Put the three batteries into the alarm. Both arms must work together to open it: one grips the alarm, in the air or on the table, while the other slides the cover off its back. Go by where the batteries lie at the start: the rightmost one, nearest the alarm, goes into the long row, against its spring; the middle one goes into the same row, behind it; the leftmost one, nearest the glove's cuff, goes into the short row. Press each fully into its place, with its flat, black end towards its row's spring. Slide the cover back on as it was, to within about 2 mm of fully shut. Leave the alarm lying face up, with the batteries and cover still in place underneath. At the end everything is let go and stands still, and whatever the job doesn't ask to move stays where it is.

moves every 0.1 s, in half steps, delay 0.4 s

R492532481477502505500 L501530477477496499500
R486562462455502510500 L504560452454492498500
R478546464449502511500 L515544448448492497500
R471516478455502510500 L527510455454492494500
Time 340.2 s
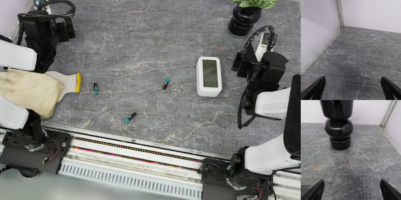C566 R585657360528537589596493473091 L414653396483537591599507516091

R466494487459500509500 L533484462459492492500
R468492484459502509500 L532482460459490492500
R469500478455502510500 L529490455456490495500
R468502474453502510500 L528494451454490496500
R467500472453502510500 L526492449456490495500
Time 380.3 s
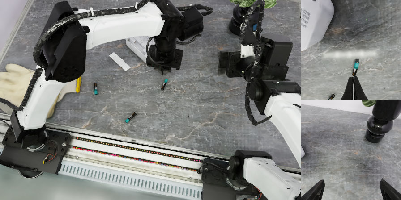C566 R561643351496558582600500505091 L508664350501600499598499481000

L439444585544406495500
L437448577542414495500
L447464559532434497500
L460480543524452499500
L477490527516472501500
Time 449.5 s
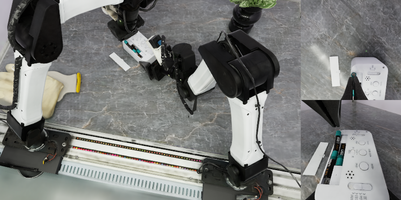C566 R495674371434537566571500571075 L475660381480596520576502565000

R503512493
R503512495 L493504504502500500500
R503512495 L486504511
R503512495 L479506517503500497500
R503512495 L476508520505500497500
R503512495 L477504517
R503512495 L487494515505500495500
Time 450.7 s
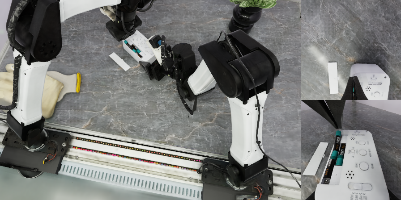C566 R495674371434537566571500571075 L473663384480596522575500567000

R503512495 L497490503502500498500
R503512495 L500502500498500500500
R503512495 L500510500
R503512493 L502516500
R503512493 L502522500
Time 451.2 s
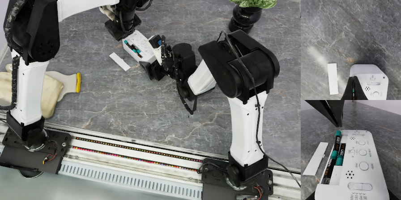C566 R495674371434537566571500571075 L472662385482596523575499566000

R503512495 L502522500
R503512495 L505526495495500503500
R503512495 L506530490493500504500
R503512495 L506530489493500504500
R503512495 L506530489493500504500
R503512495 L506530490493500504500
R503512495 L506530490493500504500
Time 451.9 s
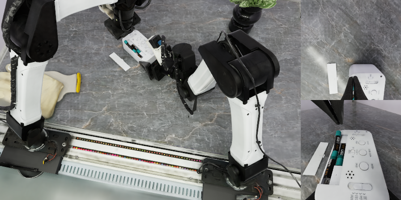C566 R495674371434537566571500571075 L473661385482595524575497566000

R503512493 L506530490493500504500
R503512495 L504526491495500503500
R503512495 L503516493
R503512495 L503506495
R503512495 L503502497
R503512495
R503512495
R503512495
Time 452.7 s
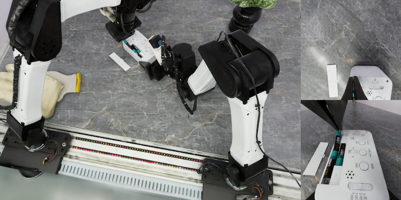C566 R495674371434537566571500571075 L472665385480596522575501566000

R503512495
R503512493
R503512495 L502502498
R503512495 L503502495
R503512495 L507504492
R503512495 L508504492
R503512495 L508504490
R503512493 L508506490
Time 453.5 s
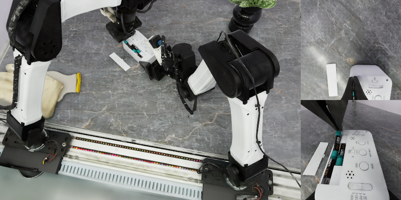C566 R495674371434537566571500571075 L473665384481596521575500566000

R503512495 L510506488
R503512495 L513508485
R503512495 L515512482
R503512495 L516514480
R503512495 L512516481
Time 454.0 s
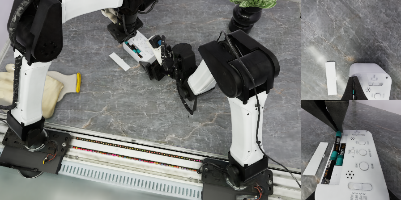C566 R495674371434537566571500571075 L474665384481596522575500567000

R503512495 L508516482
R503512495 L503514487
R503512495 L499508494
R503512495 L499508494
R503512495 L499508494
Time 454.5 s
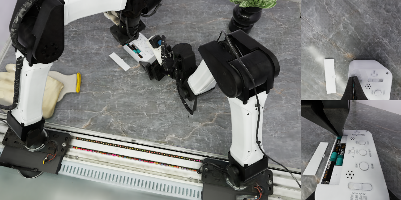C566 R495674371434537566571500571075 L476665382480595523575500566000

R503512495 L499508494
R503512495 L499508494
R503512495 L499508496
R503512493 L499508496
R503512495 L499508494
R503512495 L499508494
R503512495 L499508496
R503512495 L499508496
R503512495 L499508496
R503512495 L499490496500500498500
R503512495 L499472496505500495500
R503512495 L499454496508500492500
R503512495 L500438498512500489500
R503512495 L500438500510500490500
R503512495 L504440507512500491500
R503512495 L515450501507502478514
R503512493 L523460491501502465509
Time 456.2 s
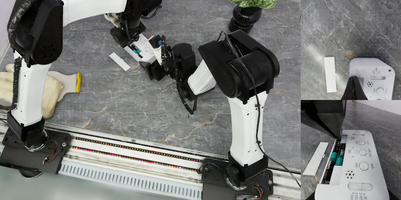C566 R495674371434537566571500571075 L476666380482596523575499566000

R503512495 L509460476495502458522
R503512495 L496456470494500454514
R503512495 L475456471495498460525
R503512495 L470460474497496466517
R503512495 L486462493503498475509
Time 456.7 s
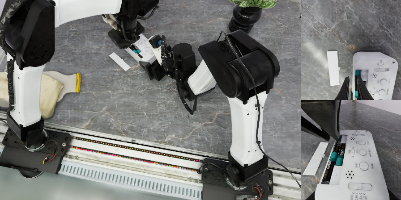C566 R495674371434537566571500571075 L477665376489597520575495566014

R503512495 L494480501502500483500
R503512493 L497492507500502490500
R503512495 L495492507503502493500
R501514494 L496496511502502498500
R501516494 L499500515502502502500
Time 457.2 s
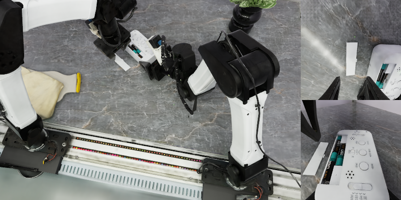C566 R495674371434537566571500571075 L470664367505599510570489570041

R499518494 L499504516500502502500
R499518494495500497490 L499508516
R499518494495500495490 L502500518502502502500
R497522495493500495490 L503494522
R496522493493498495490 L503496522504502501500
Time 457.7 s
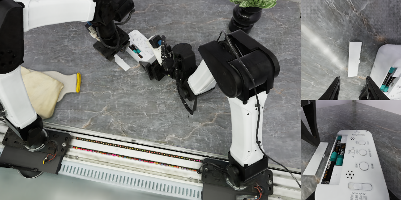C566 R495674371434537566570500571075 L469668366507600506570491571041

R494524493493498495490 L503498522502502502500
R494526493493498495490 L503494524
R494526493493498495490 L506486525506502501500
R498526492492500493490 L506478525508502498500
R500526492492500493490 L506474525510502498500
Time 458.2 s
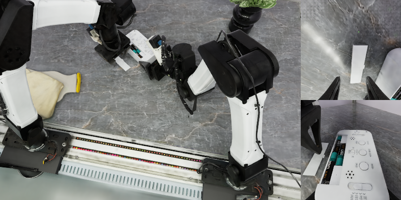C566 R495674371434536565570500571075 L469671365505600503570495571041

R500526492492500493490 L506476525508502498500
R501526494492502493490 L506476525508502498500
R500526492492500493490 L503478522508502498500
R501526494492502493490 L496488511
R503526493492502493490 L492494502
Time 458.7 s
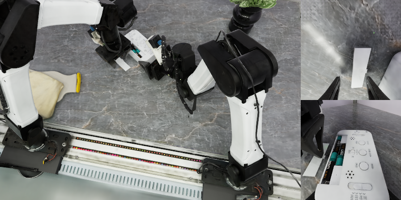C566 R494674371433536565570500572075 L469674365503600501570497571041

R500526492492502493490 L494494501
R501526494492502493490 L496494501
R503526493492502493490 L498494500
R503526493492502493490 L500494502
R503526493492502493490 L500494502
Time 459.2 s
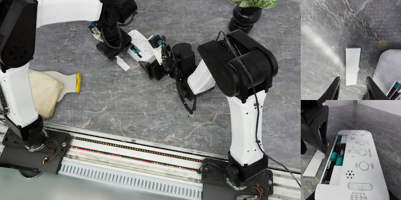C566 R494674371433536565570500572075 L470672368504600504571494570041

R503526493492502493490 L500496500
R503526493492502493490 L500496500
R503526493492502493490 L500496500
R501526494492502493490
R501526494492502493490
R503526493492502493490
R503526493492502493490
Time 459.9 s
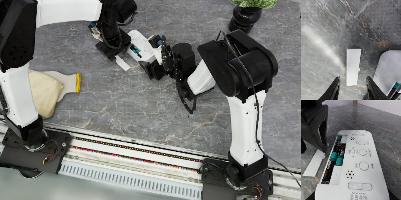C566 R494674371433536565570500572075 L469671368504600504571495570041

R503526493492502493490
R501526494492502493490 L500510498497502503496
R503526493492502493490 L500518498495506505500
R503526493492502493490 L502526498493506506494
R503526493492502493490 L502536498490506508500
R503526493492502493490 L502542498490504508500
R503526493492502493490 L502544500490502508500
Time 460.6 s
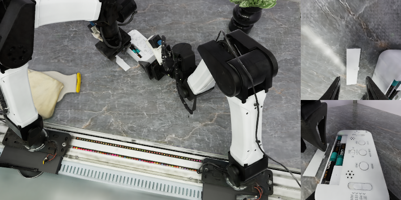C566 R494674371433536565570500572075 L470671368504600504571494570039

R501526494492502493490 L502536500492502508500
R501526494492502493490 L505530503493502506500
R501526494492502493490 L505522505495502505500
R503526493492502493490 L505518503495502503500
R503526493492502493490 L504514501495502503500
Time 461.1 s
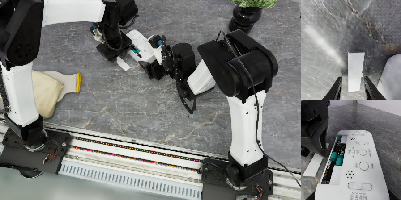C566 R494674371433536565570500572075 L469675367501600501573499569035

R503526493492502493490 L502514500495502503500
R503526493492502493490 L502516500495502503466
R503526493492502493490 L502516498495500505466
R503526493492502493490 L502516498497500503488
R503526493492502493490 L499516496
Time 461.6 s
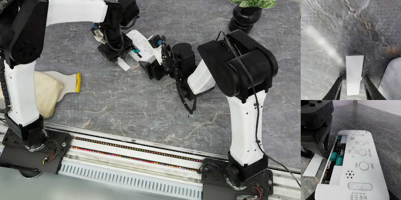C566 R494674371433536565570500572075 L469676368501600500573499569035

R501526494492502493490 L499516496
R503526493492502493490 L499516496
R503526493492502493490 L500514498
R503526493492502493490 L499516496
R501526494492502493490 L499516496
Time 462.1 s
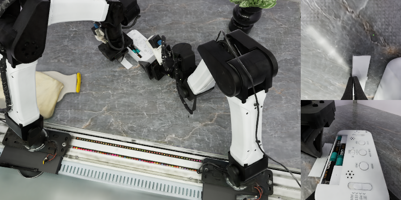C566 R494674371433536565570500572075 L470676368500600499573501568000

R501526494492502493490 L499516496
R503526493492502493490 L502496498503500497500
R503526493492502493490 L502476500509500494500
R503526493492502493490 L495444489512498489500
R503526493492502493490 L488412480514496487500
R503526493492502493490 L509406486514498487500
R503526493492502493490 L534416499512500487500
R501526494492502493490 L546442502507500492500
R500526492492502493490 L541460499503500495500
R503526493492502493490 L533478499
R503526493492502493490 L522492499498500498500
R503526493492502493490 L521494502
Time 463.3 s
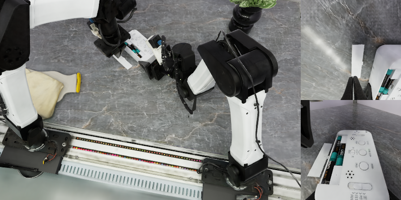C566 R494674371433536565570500572075 L469667367504600505573494568000

R503526493492502493490 L521490504
R503526493492502493490 L523486503
R503526493492502493490 L521484504
R501526494492502493490 L519488502
R500526492492502493490 L519492502
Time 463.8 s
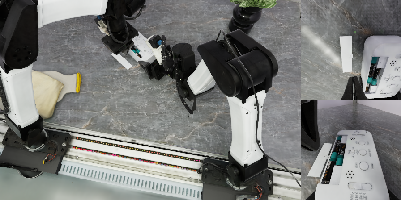C566 R494674371433536565570500572075 L476665369505600505574493567000

R503526493492502493490 L515490501
R503526493492502493490 L512488499
R503526493492502493490 L512484497
R503526493492502493490 L512482497
R503526493492502493490 L512482497
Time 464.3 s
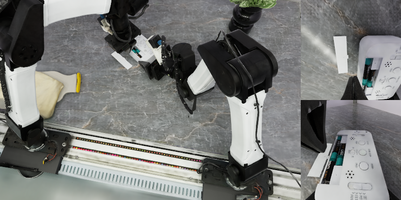C566 R494674371433536565570500572075 L478666370505600505574493567000

R503526493492502493490 L512482497
R503526493492502493490 L510484498
R503526493492502493490 L506486499
R501526494492502493490 L502488500
R501526494492502493490 L502490500
R503526493492502493490 L502490500
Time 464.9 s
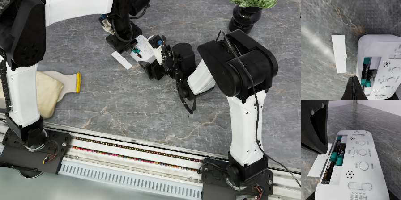C566 R494674371433536565570500572075 L479666370505600505574493567000

R503526493492502493490 L500490502
R503526493492502493490 L500490502
R503526493492502493490 L500490502
R503526493492502493490 L500492502
R503526493492502493490 L500496500
R500526492492502493490
R500526492492502493490
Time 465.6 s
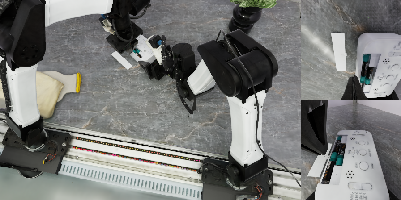C566 R494674371433536565570500572075 L480665370506600505573492568000

R503526493492502493490
R503526493492502493490 L506490511502504500527
R503526493492502493490 L515476521506506499527
R503526493492502493490 L486482511507502496531
R503526493492502493490 L456500495508500498514
R503526493492502493490 L432518480504498501507
